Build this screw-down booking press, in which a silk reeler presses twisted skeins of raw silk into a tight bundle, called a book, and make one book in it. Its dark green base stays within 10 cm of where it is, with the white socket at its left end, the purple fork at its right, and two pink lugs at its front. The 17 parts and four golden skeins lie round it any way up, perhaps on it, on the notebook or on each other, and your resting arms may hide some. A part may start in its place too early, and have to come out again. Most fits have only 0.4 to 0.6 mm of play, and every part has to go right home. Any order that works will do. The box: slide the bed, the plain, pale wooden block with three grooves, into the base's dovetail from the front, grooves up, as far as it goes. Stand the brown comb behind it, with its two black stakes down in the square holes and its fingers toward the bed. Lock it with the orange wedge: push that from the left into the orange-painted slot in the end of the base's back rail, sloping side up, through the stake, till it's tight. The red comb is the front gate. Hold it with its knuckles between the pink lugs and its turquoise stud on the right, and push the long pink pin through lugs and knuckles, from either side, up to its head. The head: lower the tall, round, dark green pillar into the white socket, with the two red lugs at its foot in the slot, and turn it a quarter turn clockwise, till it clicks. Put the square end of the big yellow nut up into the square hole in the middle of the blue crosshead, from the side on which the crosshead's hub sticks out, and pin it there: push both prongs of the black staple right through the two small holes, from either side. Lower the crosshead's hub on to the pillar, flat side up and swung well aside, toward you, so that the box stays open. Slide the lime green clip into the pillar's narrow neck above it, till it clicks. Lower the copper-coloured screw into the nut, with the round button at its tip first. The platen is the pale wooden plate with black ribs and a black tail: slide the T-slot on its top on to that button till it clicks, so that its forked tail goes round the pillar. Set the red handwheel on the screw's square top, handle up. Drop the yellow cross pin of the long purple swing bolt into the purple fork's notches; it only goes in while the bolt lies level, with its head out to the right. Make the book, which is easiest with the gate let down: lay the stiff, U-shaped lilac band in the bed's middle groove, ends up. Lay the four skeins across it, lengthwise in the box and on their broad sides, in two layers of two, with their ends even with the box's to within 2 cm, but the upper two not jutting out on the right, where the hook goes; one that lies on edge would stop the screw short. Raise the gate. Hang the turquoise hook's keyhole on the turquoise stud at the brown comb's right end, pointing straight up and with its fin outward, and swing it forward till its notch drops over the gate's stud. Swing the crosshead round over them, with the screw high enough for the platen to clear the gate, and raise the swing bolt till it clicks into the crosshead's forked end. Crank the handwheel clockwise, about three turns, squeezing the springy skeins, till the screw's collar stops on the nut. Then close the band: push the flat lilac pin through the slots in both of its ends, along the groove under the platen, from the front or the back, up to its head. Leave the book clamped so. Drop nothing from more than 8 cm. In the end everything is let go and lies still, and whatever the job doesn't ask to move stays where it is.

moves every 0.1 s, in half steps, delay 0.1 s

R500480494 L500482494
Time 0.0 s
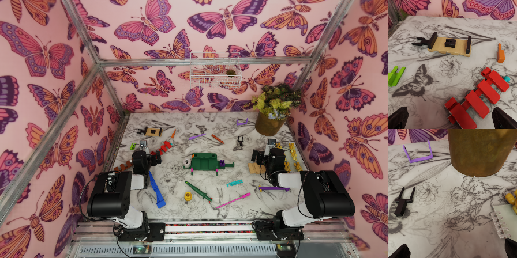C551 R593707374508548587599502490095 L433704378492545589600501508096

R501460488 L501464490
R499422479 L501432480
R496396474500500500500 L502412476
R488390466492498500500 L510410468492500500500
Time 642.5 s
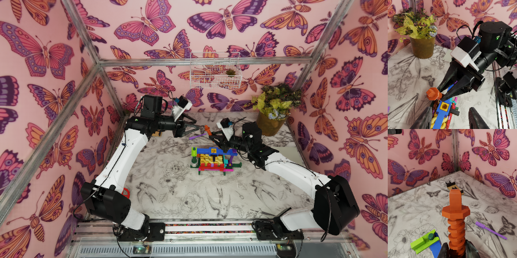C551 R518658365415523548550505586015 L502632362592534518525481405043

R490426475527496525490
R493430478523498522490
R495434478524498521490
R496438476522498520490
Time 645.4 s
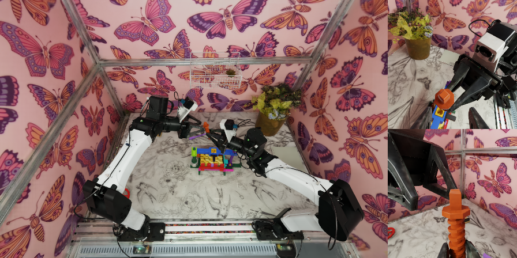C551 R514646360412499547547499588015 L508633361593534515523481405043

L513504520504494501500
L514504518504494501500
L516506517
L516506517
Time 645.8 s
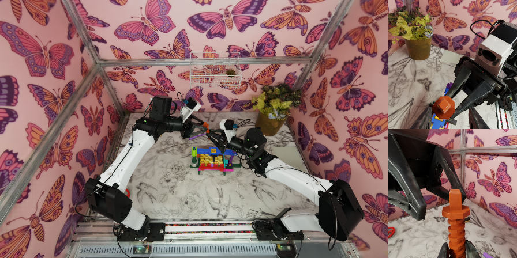C551 R514646360412499547547499588015 L510633362593534516524481405043

L516506519
L510504519
L504502516
L500500515
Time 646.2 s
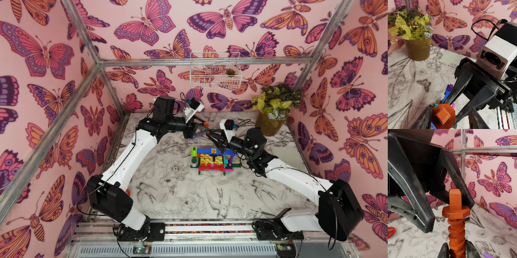C551 R514646360412499547547499588015 L512634362592535516524481405043

L501500513
L501500513
L501500513
L499502510
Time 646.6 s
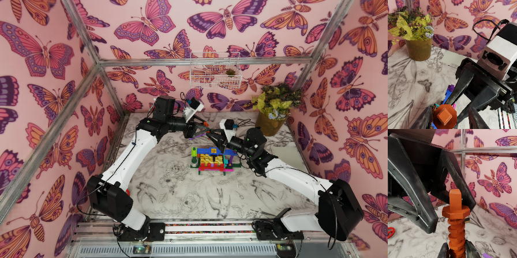C551 R514646360412499547547499588015 L512634363592534517525481405043

L500502508
hold
hold
hold
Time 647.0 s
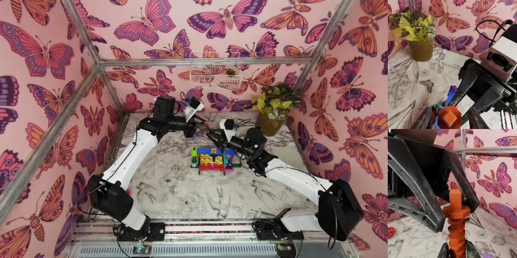C551 R514646360412499547547499588015 L513634364592534518526482405043

hold
L500500498500500500460
L498500500500500500460
L500500500500500500477
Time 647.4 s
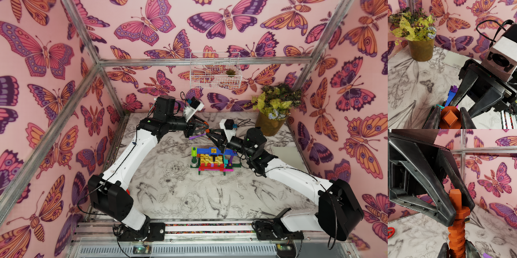C551 R514646360412499547547499588015 L513634364592534519526482405023

L500500498500500500478
L500500498500500500478
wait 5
R500500500500500500514
R500500500500500500508
R500500500500500500506
R500500498 L499494498
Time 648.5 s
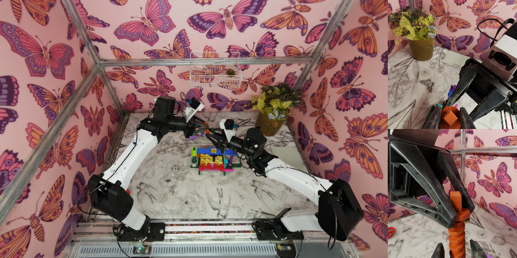C551 R514646360412499547547499588023 L513635364592535519526482405023

L499494498
L499494498
L499494498
R517502490 L511512499505502505490
R534502480 L523530500507504512490
R552504466 L537554501513506522490
R563510456499502498500 L546576506515506529490
